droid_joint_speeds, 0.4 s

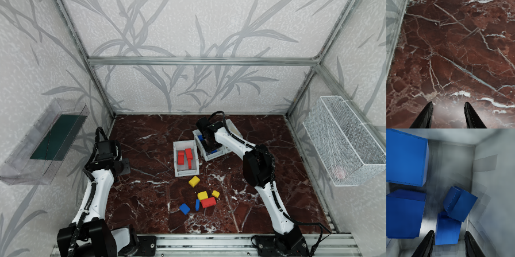R joints 33 142 124 -61 15 7, 464 -56 40, 30 -13 -94, 37 -90 24, 39. L joints 14 70 50 -40 0 0, 290 377 136, 46 12 -88, 24 -97 -1, 39. Camera -106 58 904, 63 0 -78, 0 -100 0

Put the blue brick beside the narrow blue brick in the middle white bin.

[0.00, 0.00, 0.00, 0.00, 0.00, 0.00, 0.58, 0.00, 0.00, 0.00, 0.00, 0.00, 0.00, 0.58]
